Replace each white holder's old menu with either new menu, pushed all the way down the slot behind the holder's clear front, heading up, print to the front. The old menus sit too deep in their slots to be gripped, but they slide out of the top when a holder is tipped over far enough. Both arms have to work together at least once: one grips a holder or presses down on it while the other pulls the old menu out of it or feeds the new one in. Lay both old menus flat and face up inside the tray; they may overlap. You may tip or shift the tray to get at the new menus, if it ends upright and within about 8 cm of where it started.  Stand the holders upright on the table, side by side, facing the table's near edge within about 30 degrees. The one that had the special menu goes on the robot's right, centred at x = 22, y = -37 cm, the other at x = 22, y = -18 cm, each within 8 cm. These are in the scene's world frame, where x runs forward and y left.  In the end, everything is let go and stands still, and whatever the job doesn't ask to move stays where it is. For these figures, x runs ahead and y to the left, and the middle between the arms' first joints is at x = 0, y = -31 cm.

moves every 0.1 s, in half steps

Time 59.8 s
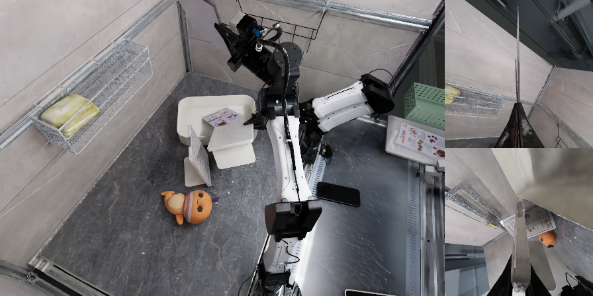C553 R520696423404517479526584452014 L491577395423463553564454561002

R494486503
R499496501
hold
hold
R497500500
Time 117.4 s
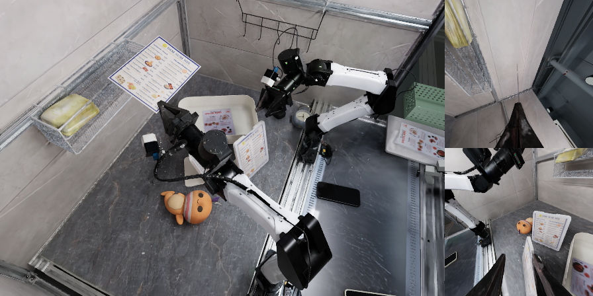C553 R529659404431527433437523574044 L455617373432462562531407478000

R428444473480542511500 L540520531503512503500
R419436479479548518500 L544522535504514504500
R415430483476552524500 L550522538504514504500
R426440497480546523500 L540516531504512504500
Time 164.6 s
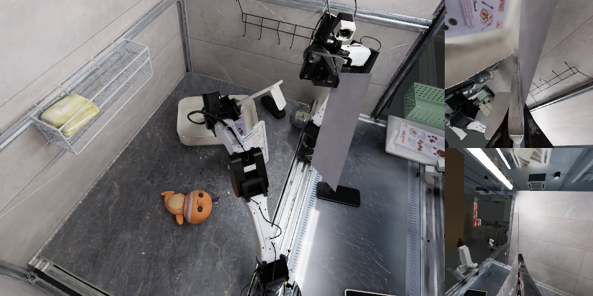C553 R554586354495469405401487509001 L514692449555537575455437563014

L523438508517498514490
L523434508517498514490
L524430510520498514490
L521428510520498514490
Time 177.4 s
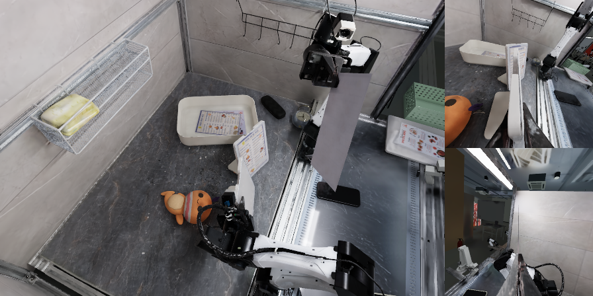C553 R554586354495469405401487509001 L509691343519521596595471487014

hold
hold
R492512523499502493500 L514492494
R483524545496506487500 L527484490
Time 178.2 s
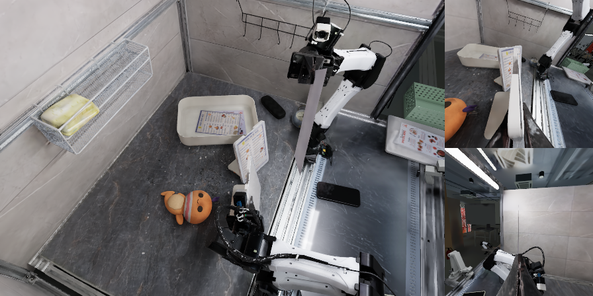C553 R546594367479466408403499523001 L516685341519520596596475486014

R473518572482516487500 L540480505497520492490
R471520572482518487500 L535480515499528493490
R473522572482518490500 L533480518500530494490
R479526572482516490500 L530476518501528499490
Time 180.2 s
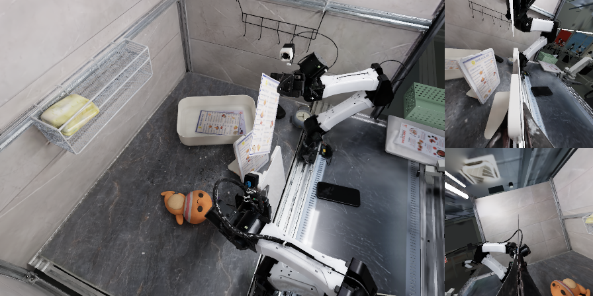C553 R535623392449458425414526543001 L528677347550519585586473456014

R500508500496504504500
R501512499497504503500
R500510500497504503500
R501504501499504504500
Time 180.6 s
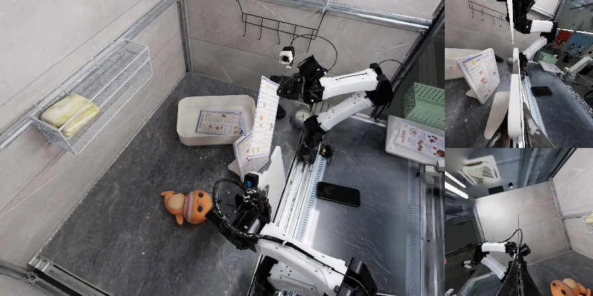C553 R535625391449458425414526543001 L528677347550519585586472456014

R501500501499504504500
hold
hold
hold
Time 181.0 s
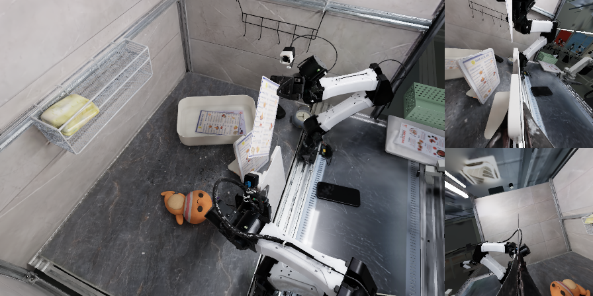C553 R535625391449457425414525544000 L528677347550519585586472456014

hold
hold
hold
hold
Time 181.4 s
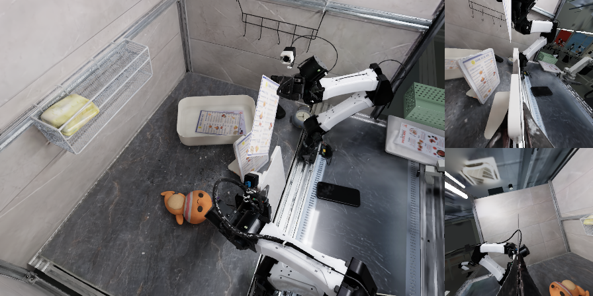C553 R535625392449456426414525545001 L528677347550519585586472456014

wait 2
R501506499
R504512496
R507522493
R508526491499500501500
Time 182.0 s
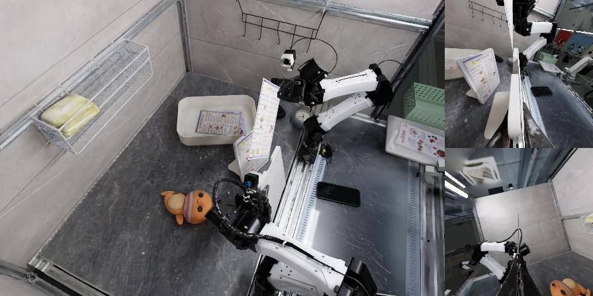C553 R536628391449456426414526544001 L528677347550519585586472456014

R507526493
R504522496
R504518499
R507516499
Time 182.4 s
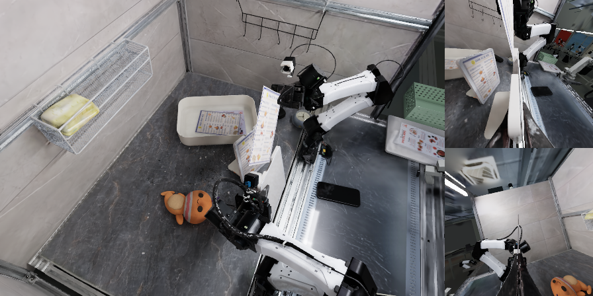C553 R537632390449456426414526544001 L528677347550519585586472456014

R511512497
R513506496
R513504493
R511504491
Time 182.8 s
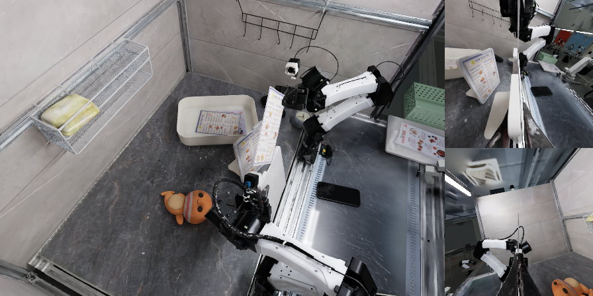C553 R540632389451454427413523544000 L528677347550519585585472456014

R504504496
R497512497503502494500
R499516499503500492500
R501518499504500493500
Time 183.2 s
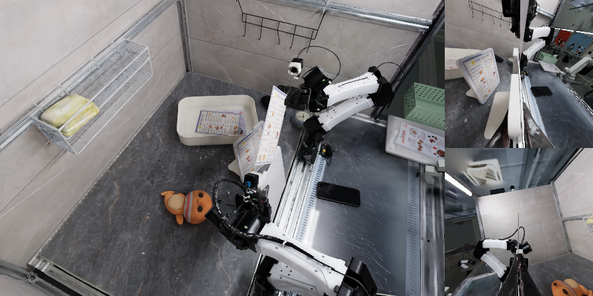C553 R541632389450453427413522545000 L528677347550519585585472456014

R500520500504498493500
R499518499503498492500
R497516497503496492500
R499512496503496494500
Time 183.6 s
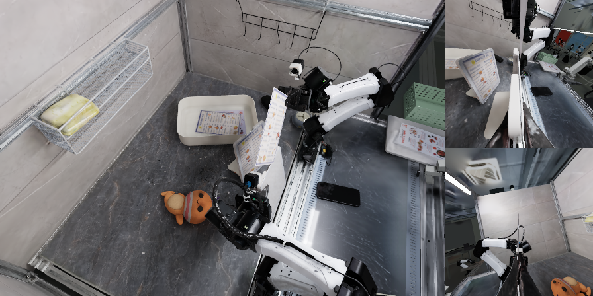C553 R542633389450454427414522546001 L528677347550519585585472456014

R497510497503496494500
R497510497503496494500
R497510497503496494500
R497510497503496494500
R497508497503496494500
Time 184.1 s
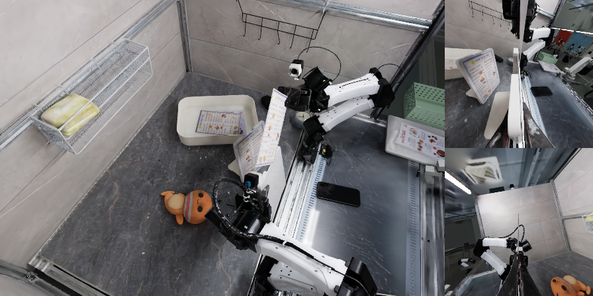C553 R542634389450455426414522545001 L528677347550519585585472456014

R497506497
R499504496
hold
hold
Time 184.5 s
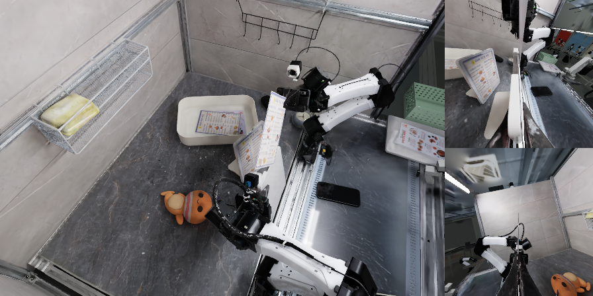C553 R541635389449457425414524545000 L528677347550519585585472456014

hold
R501496501
R503496500
R503496500
R503496500
R501496501
R503496500
R503496500
R503496500
R501496501
R503496500
R503496500
R503496500
R501488501
R499480501499502501500
R497468503
R494458503497500503500
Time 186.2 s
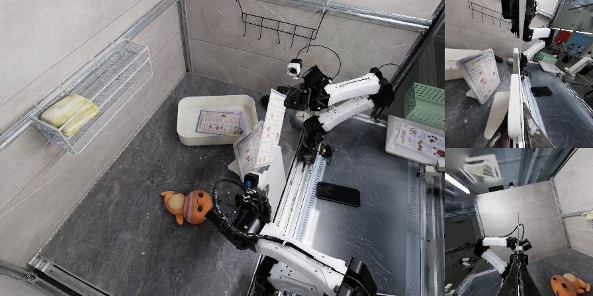C553 R541632389449457426414523545000 L528677347550519585585472456014

R490458504
R490462504496500501500
R484478507
R477492511496504501500
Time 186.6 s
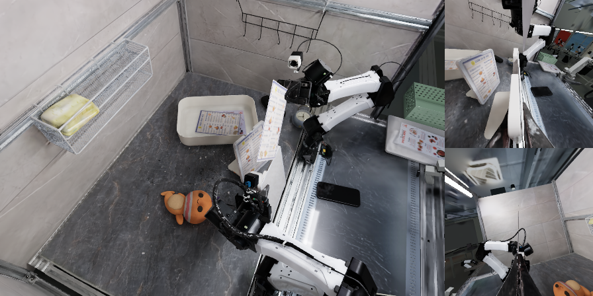C553 R541627389451455425413523543001 L528677347550519585585473456014

R473506513496504501500
R480510511494504503500
R492516509496504504500
R499524504496504504500
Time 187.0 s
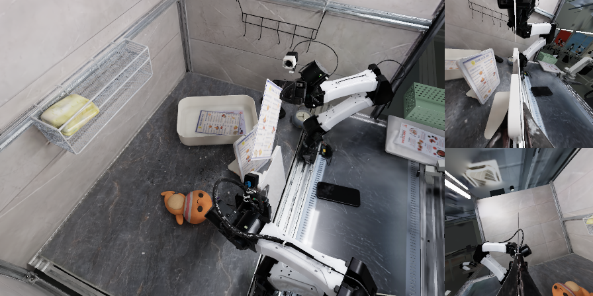C553 R537628390450454427413524543000 L528677347550519585586473456014

R499530504497504503500
R497530503497504503500
R496522504497506503500
R497520503497506503500
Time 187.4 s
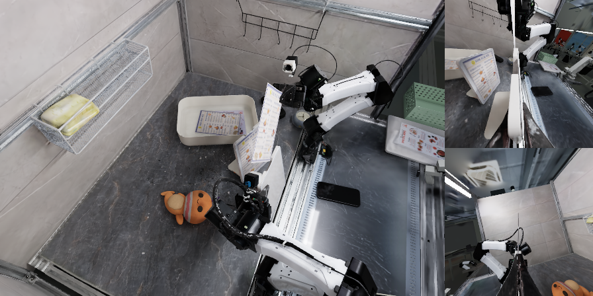C553 R538631390451453427413524543000 L528677347550519585586473456014

R497522503497506500500
R497522503497506500500
R496522504497506500500
R496520504496508501500
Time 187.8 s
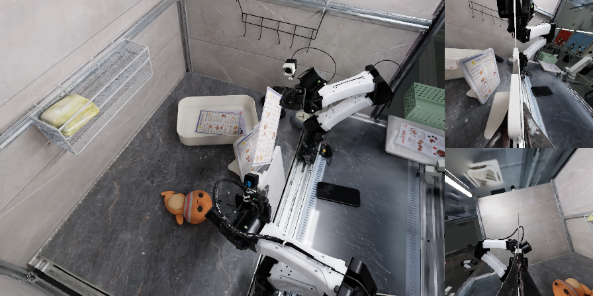C553 R538633390451453426413524542001 L528677347549520585586473456014

R496516504497508500500
R494514506497508500500
R492514506500506500500
R489516506499508499500
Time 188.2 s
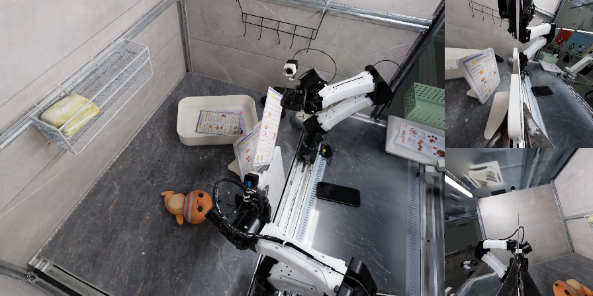C553 R539634390452452427413524542001 L528678347549520585586473456014

R493512504500506500500
R493512504500506500500
R493510504500506500500
R493510504
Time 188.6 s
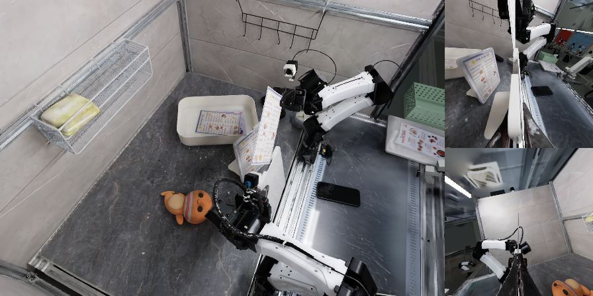C553 R538634390450452428413524544001 L528678347549520585586472457014

R496506501
R497504500
hold
hold
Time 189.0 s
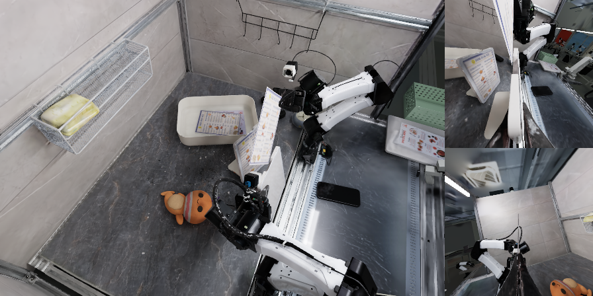C553 R538635390450452428414523545001 L528678347549520585586472457014

hold
R501500499497500497500
R506502497
R510500496
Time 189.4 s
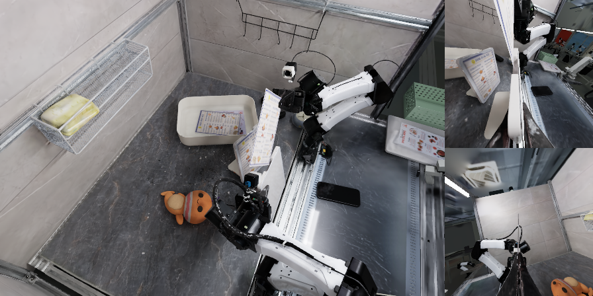C553 R538636390449452428414525545001 L528678347549520585586472457014

R513500496
R510498496
R510500496
R510500493
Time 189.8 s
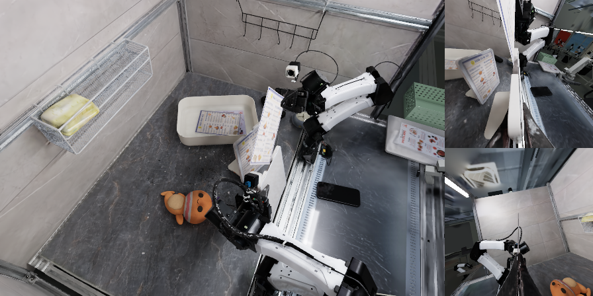C553 R539635390448451430415524547000 L528677347550519585585472456014

R510500493
R508500494500494497500
R508504494501492496500
R510506496503492494500
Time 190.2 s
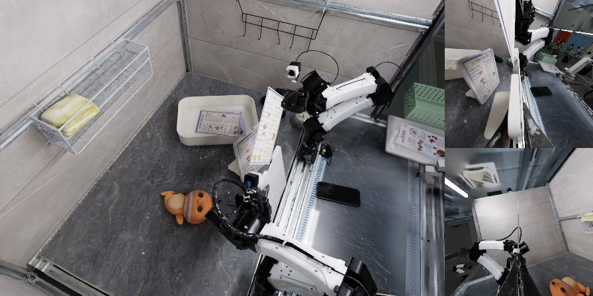C553 R540635390447452430416524548000 L528677347550519585585472456014

R511508497504492496500
R513510496506490494500
R511510494506490494500
R510512493506490494500
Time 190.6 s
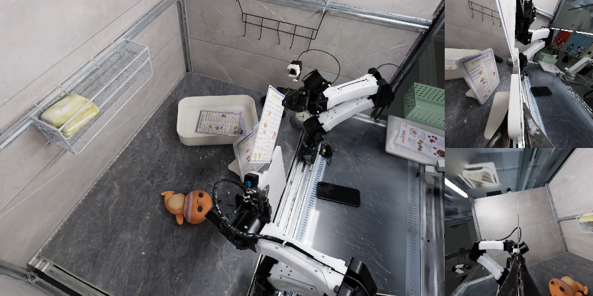C553 R540635391446452431416524548001 L528677347550519585585472456014

R507514490504490493500
R506514489504488493500
R506514489504488493500
R506514489504490493500
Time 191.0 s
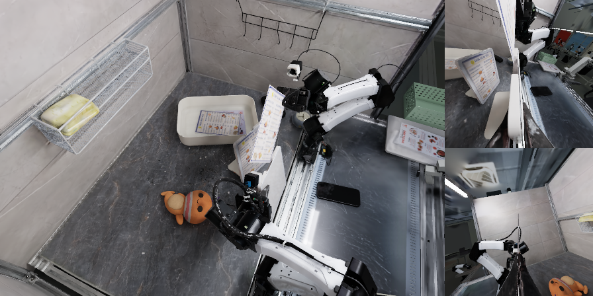C553 R541635391446452431416524548000 L528677347550519584585472456014

R506512489506490494500
R506512489504490496500
R506510489504490496500
R504508490501492496500
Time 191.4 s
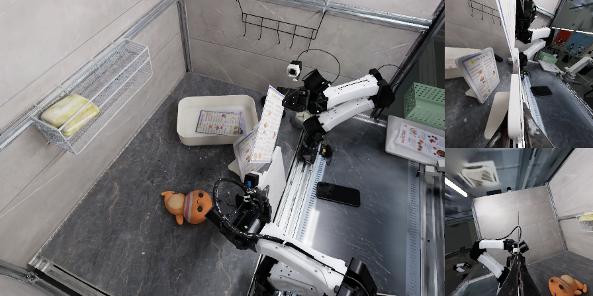C553 R541635391446453430416524548000 L528678347550520584585472456014

R504508490501492496500
R504508490501492496500
R503508492501494496500
R503508492501494496500
R504508493501494496500
R503506494501494496500
R503506494501494496500
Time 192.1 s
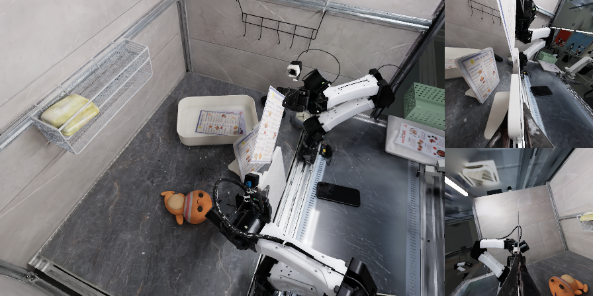C553 R541635391447453429415524548000 L528678347550520584585472456014

R496502496
R492498497
R483490500500496500500
R482476507
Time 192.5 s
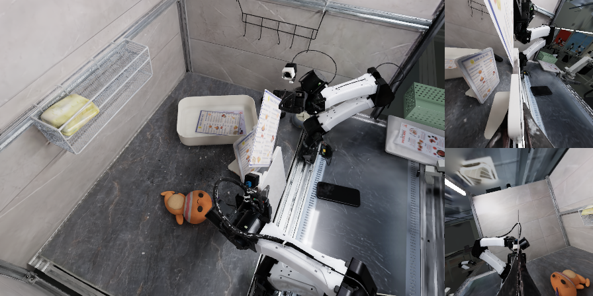C553 R538639390447458427415530544000 L528678347550519584585472456014

R486456509499502510500
R496428513496506518500
R499422513497510520500
R500420514496510518500 L500506500
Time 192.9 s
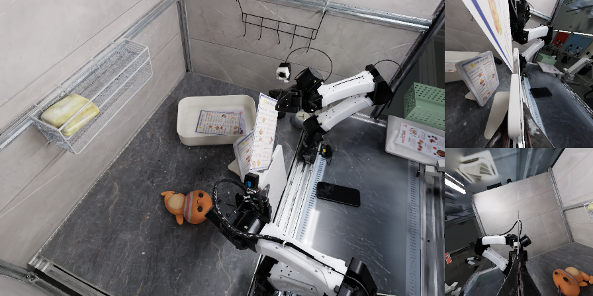C553 R536637388449461423414531541000 L528676347551517585585473454014

R509426514494512520500 L497510500494498500490
R517434514493514521500 L497512500493498501490
R518448515493516521500 L497512500493498501490
R518458515493516521500 L497512500493498501490
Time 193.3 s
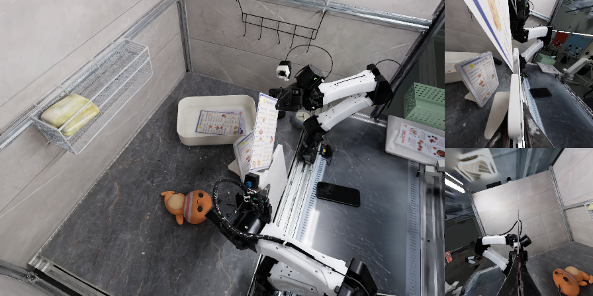C553 R536636388449463423415531542000 L528676347551516585585473454014

R516466515492514520500 L497512500493498501490
R514474517490514518500 L496510501493498501490
R516474515490512518500 L497508500
R517472511490512518500
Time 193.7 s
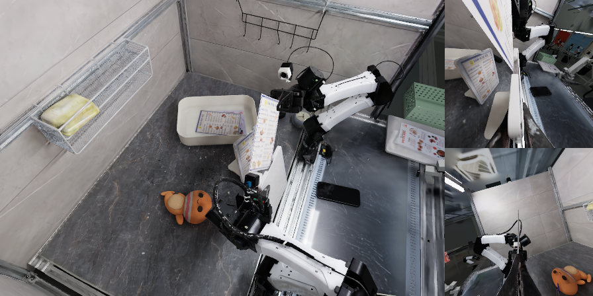C553 R537638388448462424415530543000 L528677347550519584585472456014

R518466507492510517500
R520464506493510516500 L499496501
R520468508493508513500 L499496501
R518476510494506511500 L499496501
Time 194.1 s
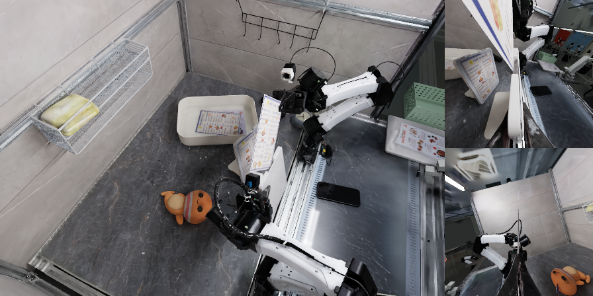C553 R538638388447462424415528544000 L529678347551520584585473455014

R517478511494506511500 L496496501
R516480513494506511500 L496496501
R514480511494506511500 L496494501
R513478510494504511500 L496494501
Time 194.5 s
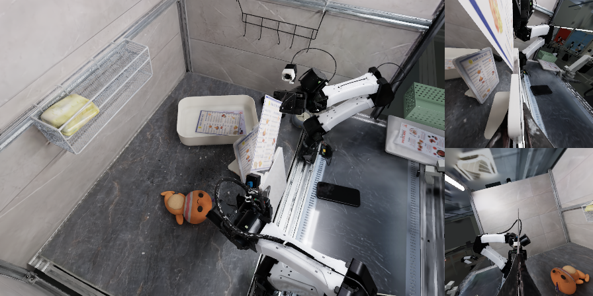C553 R539639388447461424415528545000 L529678346551520584585473455014

R510476510494504511500 L496492501
R511474508494504511500 L496492501
R513472510494504511500 L496492501
R513470510494504511500 L496492501
R511474508494504511500 L496492501
R511474508494504511500 L496492501
R503474514494504511500 L496492501
R496472518493504510500 L496492501
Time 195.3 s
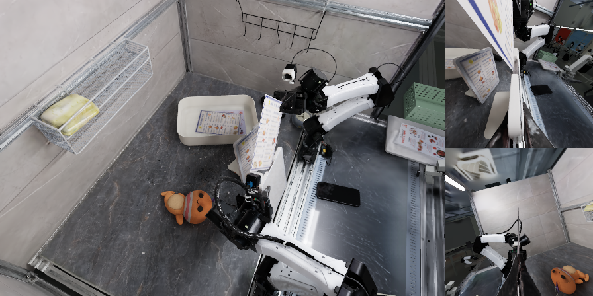C553 R539639389447461425415528545000 L529678347550521584585473455014

R487464521493504513500 L496492501
R485456521492504514500 L499494501
R487442518493506516500 L501496501
R494424517493508518500 L503496500
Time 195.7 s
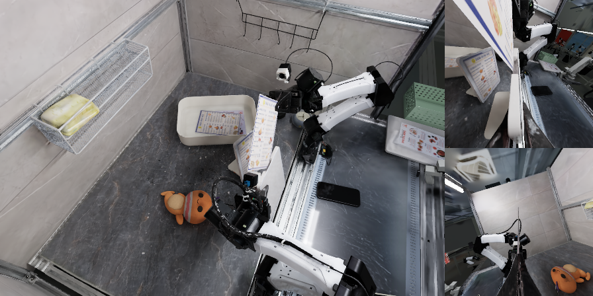C553 R536639390447462424415531543000 L527678347549521584586471457014

R499410516493510521500 L506496500
R496408518492512520500 L506498500
R500416517490512518500 L504502499
R503428514492514517500 L504504499
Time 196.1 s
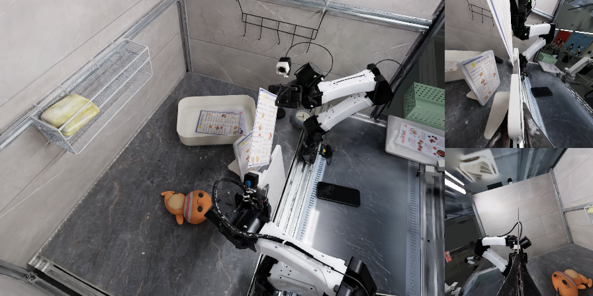C553 R535633389449462423414530542000 L528676347550518585585473455014

R506442514490514516500 L504508499
R506444514492514517500 L501508499
R506444517492514517500 L501508499
R506446517490514518500 L501508499
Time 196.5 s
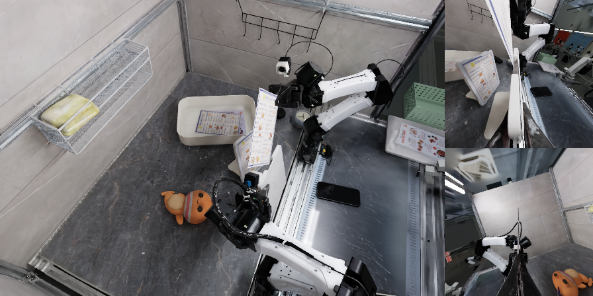C553 R535633389449462423414531542000 L528676347550518584585473455014

R506444517490514518500 L501506499
R506444517490514518500 L500506500
R506448517490512518500 L500506500
R496464521493516516500
